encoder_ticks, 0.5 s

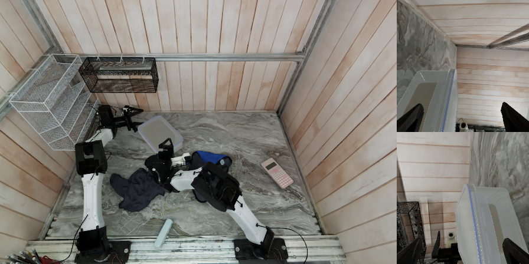R joints 57 131 81 27 61 109, 418 67 100, 97 -10 -20, -20 0 -98, 95. L joints 9 158 125 19 81 -79, 620 233 102, 30 -95 -6, 7 -4 100, 96. Camera -122 -64 890, 63 -1 -78, -1 -100 0
2699,3536,2966,2359,2736,3289,95,2148,3841,3474,2262,2965,1144,96

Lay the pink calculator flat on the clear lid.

2727,3534,2963,2371,2850,3294,96,2166,3834,3477,2266,2940,1145,96
